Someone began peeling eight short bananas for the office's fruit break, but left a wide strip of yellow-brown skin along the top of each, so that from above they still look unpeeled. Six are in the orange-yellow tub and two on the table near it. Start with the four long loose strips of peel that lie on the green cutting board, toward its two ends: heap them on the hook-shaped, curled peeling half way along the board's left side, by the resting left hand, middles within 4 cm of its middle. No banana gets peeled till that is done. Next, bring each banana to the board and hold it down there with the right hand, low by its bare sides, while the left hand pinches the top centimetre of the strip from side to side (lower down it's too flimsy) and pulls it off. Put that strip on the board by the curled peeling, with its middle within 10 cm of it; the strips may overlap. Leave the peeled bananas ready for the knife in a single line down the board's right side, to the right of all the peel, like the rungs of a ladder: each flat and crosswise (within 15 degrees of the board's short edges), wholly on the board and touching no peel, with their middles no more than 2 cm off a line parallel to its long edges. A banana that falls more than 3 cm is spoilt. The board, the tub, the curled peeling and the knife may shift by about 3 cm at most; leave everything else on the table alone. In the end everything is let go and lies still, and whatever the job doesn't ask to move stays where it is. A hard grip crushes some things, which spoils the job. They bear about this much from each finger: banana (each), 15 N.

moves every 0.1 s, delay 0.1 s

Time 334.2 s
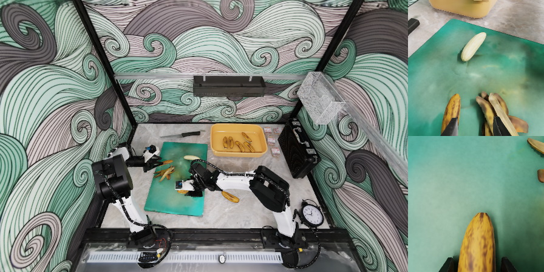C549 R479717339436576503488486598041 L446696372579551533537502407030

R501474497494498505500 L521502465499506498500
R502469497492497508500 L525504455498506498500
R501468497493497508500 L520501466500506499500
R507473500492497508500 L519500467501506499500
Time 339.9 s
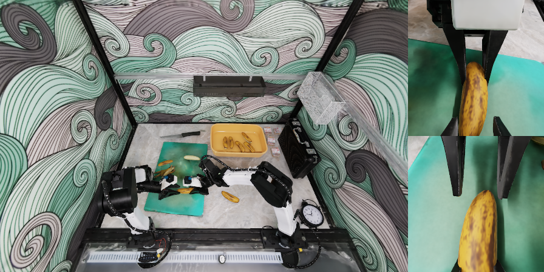C549 R484717339426565487484502599024 L473709339589546505509495401030

R500502500 L511496501501508494500
R500502500 L509498499501505496500
L506499500502502498500
L505502501
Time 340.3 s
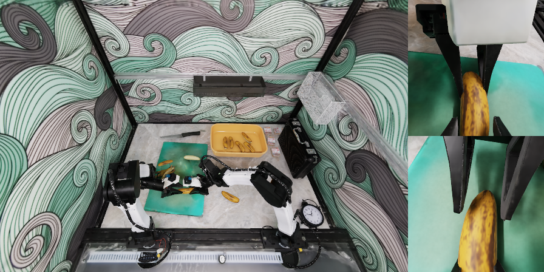C549 R484717339426566486484502599024 L475710339591542499502494400030

L504505501
L504506500
L503504501
L502501502
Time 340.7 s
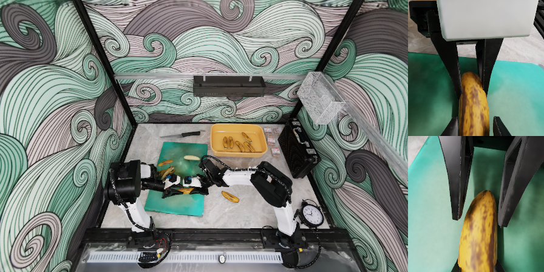C549 R484717339426565486484502599024 L476712339591542500502496400030

L501500502500500499495
L502499501499500499495
L502499501499500499495
L501498501500500499495
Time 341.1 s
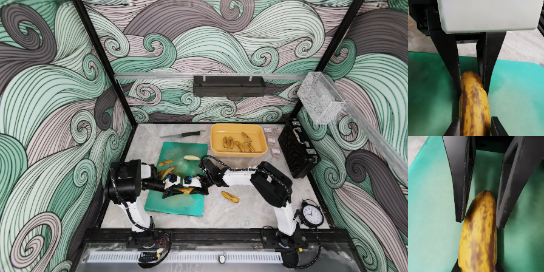C549 R484717339426565486484502599024 L476712339591542500502495400025

L501499501500500499495
L500499501500500500495
L500499501500501500495
L500499501501501500495
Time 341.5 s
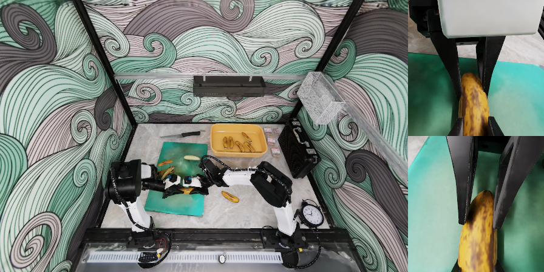C549 R484717339426565486484502599024 L476712339591541500502495400019

L500499501500500500495
L500500499500500500495
L500500500500500500495
L500500500500500500495
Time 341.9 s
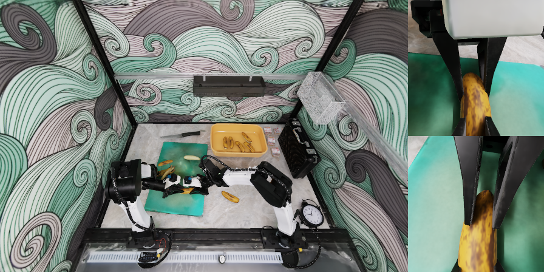C549 R484717339426565486484502599024 L476712340591541500502495400015

L500500500500500500495
L500500500500500500508
hold
hold
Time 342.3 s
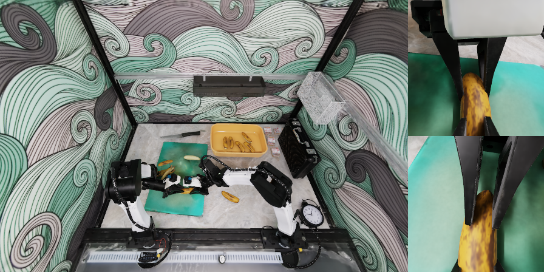C549 R484717339426565486484502599024 L476712340591541500502495400014

hold
R500501500 L500497500
R500502500 L499493500
R500502500 L499490500
L499487500
R501502500 L496484500
L493482500
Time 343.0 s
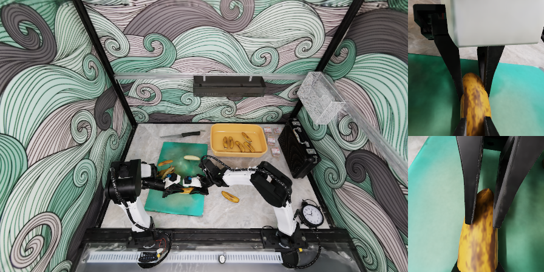C549 R484717339426565486484502599024 L476710340591541499502494400014

R501502500 L485483499501494503500
R501502500 L479484497501488506500
R501495500 L474485497500484508500
R501489499 L474489496498482509500
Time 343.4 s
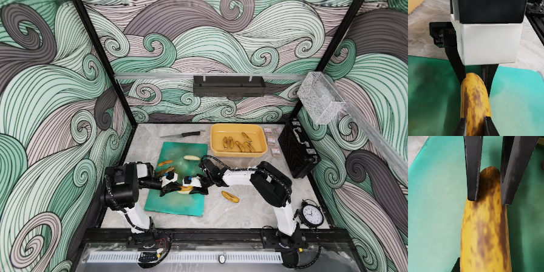C549 R484717339425565486484502599024 L472704340590543509511498401014

R502482502 L473492510497485508500
R502475504 L473493520496489507500
R503475517501503500500 L473495532497492506500
R504475530503505501500 L472496538498493505500
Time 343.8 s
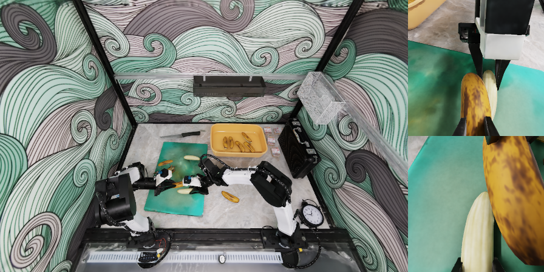C549 R485716340427567485485505599024 L464699346586546521524499403014

R504476535504505502500 L475500531498494504500
R504481540504505502500 L476503529497494504500
R505487540503505501500 L477504529497494504500
R506493542503505499500 L476504532498494504500
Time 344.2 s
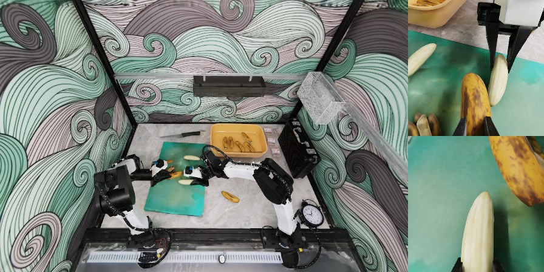C549 R485711353425565493492501600024 L458698357585547525529499404014

R507494543502505499500 L474504533499494504500
R506493544503505499500 L473504534499494504500
R506491544503505500500 L473505535499494504500
R507492543503505500500 L473507536499493505500
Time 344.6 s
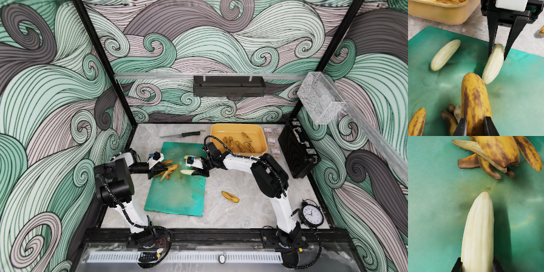C549 R487711368425566499499500600024 L451698368583547530534500406014

R507493543502505500500 L472509537499493505500
R506494533502504499500 L475509531500493505500
R504497522 L478516525500494504500
R503501512 L482522518500496504500
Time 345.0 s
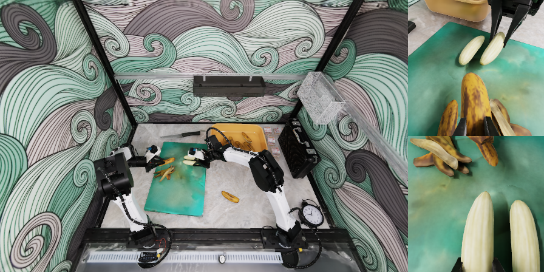C549 R489712380425566505505498600024 L446700377581548534538500408014

R501500507 L485520514500497504500
R500501504 L488520511501498505500
R499499502 L489518508502498505500
R499497502 L490519507502498505500
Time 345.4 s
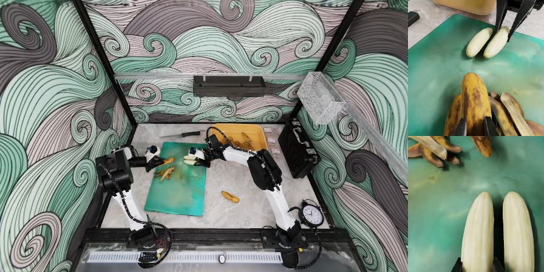C549 R489715381426567504505499600024 L445705379581548534539499408014

R499496503503500502500 L491520505501498504500
R498496503503500502500 L491519503500498504500
R498497503503500502500 L492518501499498504500
R499501501 L492518500499498504500
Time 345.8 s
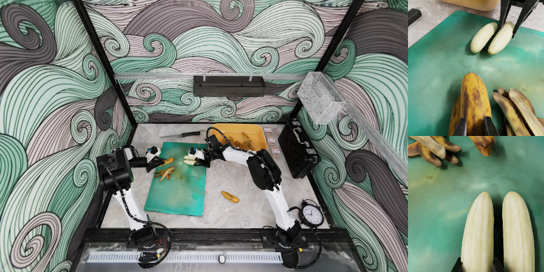C549 R489715382425567505505498600024 L444708380580548535539501408014

R500503500 L493519500499498503500
R501504500 L493520500499498503500
R501502500 L493517500499498503500
L493513500499498503500
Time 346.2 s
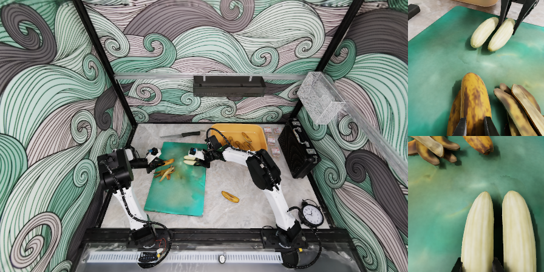C549 R489717382425566505505498600024 L444711380580548535539500408014

L493509500499498504500
R501498500 L493509500499498503500
R501498500 L493509499499498503500
R501498499 L493509499499498503500
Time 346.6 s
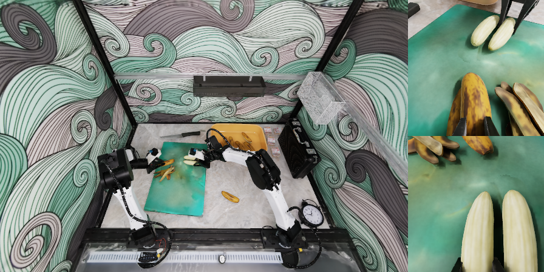C549 R488717382425566505505497600024 L444712380580549535540501408014

R501497499 L494508499499498503500
R501497499 L496505500
R501497499 L498503500
R501498499
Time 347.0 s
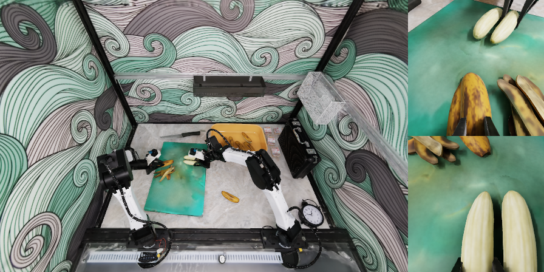C549 R488717382425566505505497600024 L442714380578551536541501409014

R501497499
R501498499
R501498499
R501498499
R501498499
R501498499
R501498499
hold
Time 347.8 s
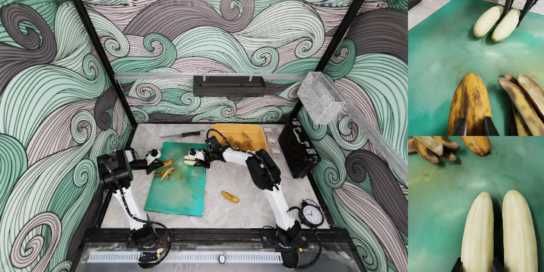C549 R489717382425566505505497600024 L442714380578551536541501409014

hold
hold
hold
R499498501
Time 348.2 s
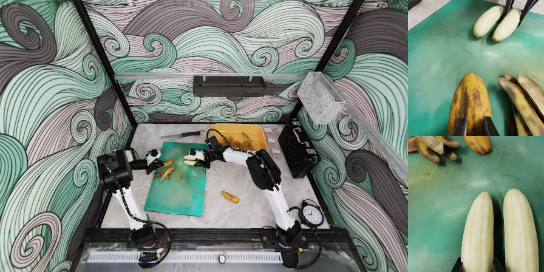C549 R489717382425566505505497600024 L442714380578551536541501409014

R499498501
R499498501
R499498501
R499498501
R499498501500500500510 L500500500500500500516
R499498501500500500510 L500499500500500500516
R499498501500500500506 L500499500500500500511
R498497503
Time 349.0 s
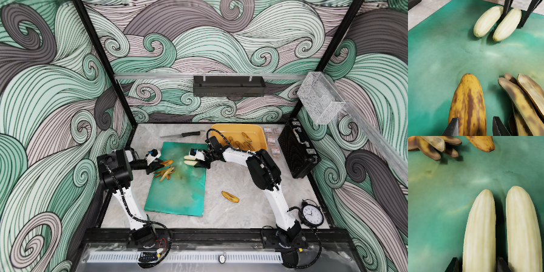C549 R489717381426567504505499600033 L442714380578551536541501409029

R498496503
R498496503
R498488502 L500493500
R498481501 L500486500
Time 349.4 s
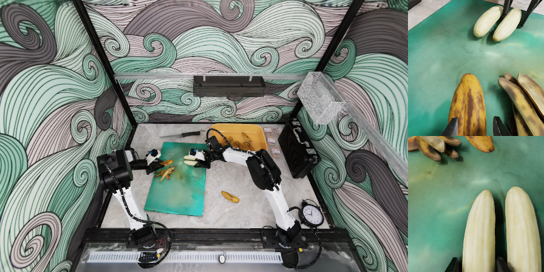C549 R489717381426567505505498600033 L442714380578551536541501409030

R499472500 L500477501
R499466499 L499468502
R500459499501500501507 L498464505503500501500
R501456497500500500507 L498464506504500502500
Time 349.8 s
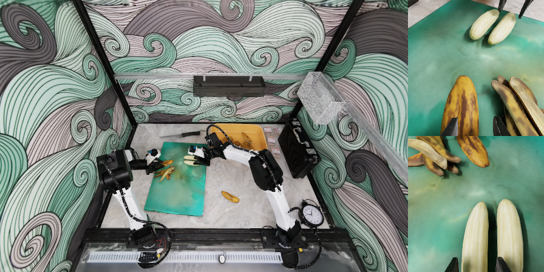C549 R488707382425566506505497600035 L443710379579551534541498409030

R502463496 L498471504503500501500
R506464497 L499479503
R512465498497501498500 L499484503
R514467498497501498500 L499486504504500501500
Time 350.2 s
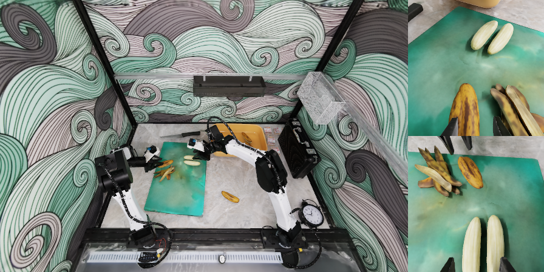C549 R488694382425565507505495600039 L443706379579551534541497409030

R526475504496506496500 L498486505504500502500
R536484509495511495500 L498486505505500502500
R539493511494513494500 L498486506505500502500
R542500514493514493500 L498487505504500502500
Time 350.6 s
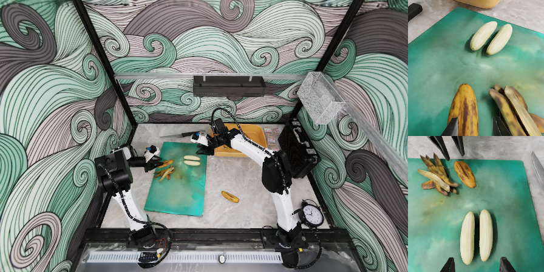C549 R497684386427567512512496599039 L443705379579551535541498409030

R543507514492515493500 L499492504503500501500
R545511514492515493500 L500497502
R532510508493511494500
R533509508493511495500
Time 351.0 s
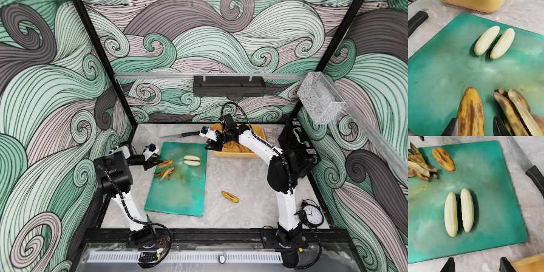C549 R509684392433571519525498597039 L442702380578551536541502409030

R535509509493512495500
R541507512493513494500
R532506508495510496500
R533506509495511495500
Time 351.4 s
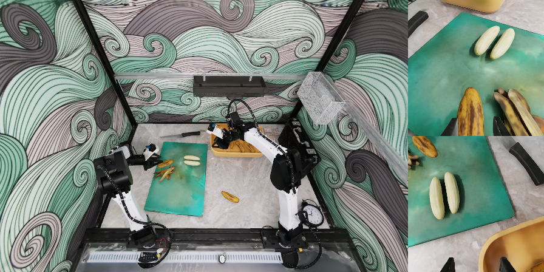C549 R520685396438575523536501593039 L442702380578551536541501409030

R534504510495512495500
R539504512494513495500
R529502509495510496500
R533501513496512496500
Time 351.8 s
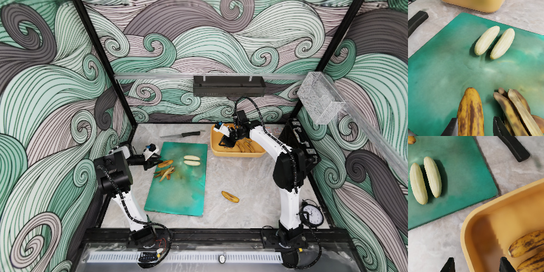C549 R530685400445579526545502589039 L442702380578551536541501409030

R534503513495512496500
R539505514494514495500
R528506510495510496500
R532511512494511496500
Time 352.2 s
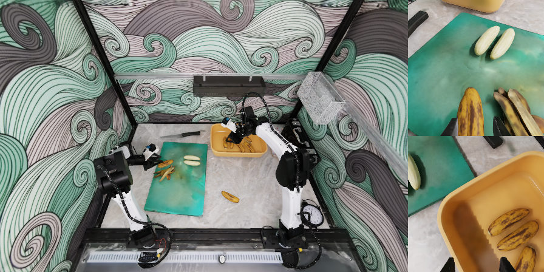C549 R541682405450581532555500583039 L442702380578551536541501409030

R534515512492512495500
R539516515491514495500
R529520512492511496500
R532525511490512495500
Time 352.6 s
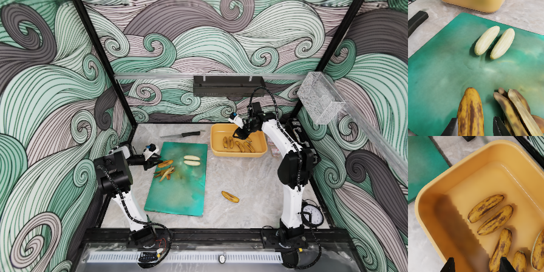C549 R551679410457582537564499577039 L442702380578551536541501409030

R534527511489512495500
R539525516490514494500
R543526516490515494500
R547529515489517493500
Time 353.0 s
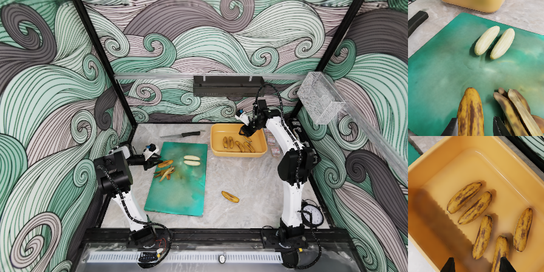C549 R562680415465585539572498569039 L442702380578551536541501409030

R543531512489517494500
R535544507485513494500
R528554501482509495500
R518551499483506497500
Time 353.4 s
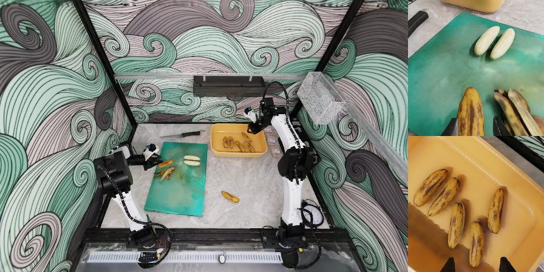C549 R574684420475589538581498559039 L442702380578551536541501409030

R511553492483504498500
R505548490485503498500
R503544491487502498500
R503545492488502499500
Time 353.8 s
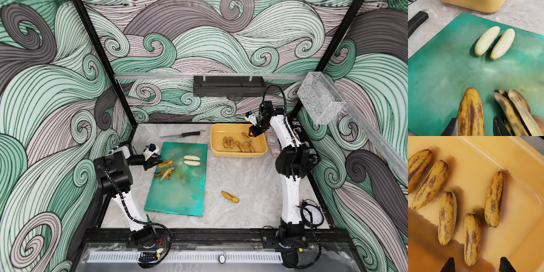C549 R576692419477593530582502557039 L442702380578551536541501409030

R503542493489502499500
R502540492489502499500
R501539494490502499500
R502539493490502499500
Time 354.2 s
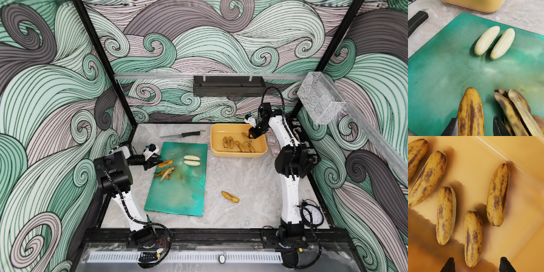C549 R577696418478594527582503557039 L442702380578551536541501409030

R502540493489502499500
R502540493489502499500
R502540493490502499500
R502535493491502499500
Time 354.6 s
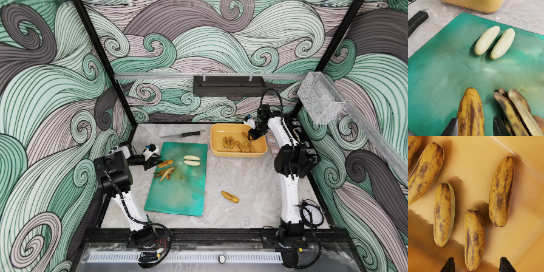C549 R577700418478595523582505557039 L442702380578551536541501409030

R502529494492502500500
R501527495493502500500
R501526495493502500500
R500526495493502500500
R501526495493502500500
R501526495493502500500
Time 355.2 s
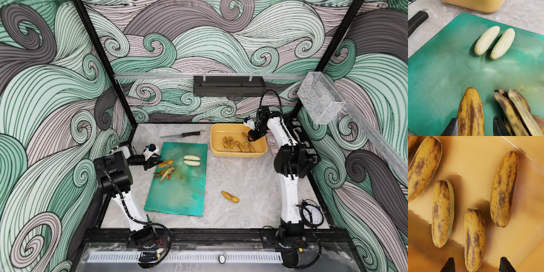C549 R577701417479595522582506556039 L442702380578551536541501409030

R501524495494501500500
R500517496495501500500
R500508498
hold
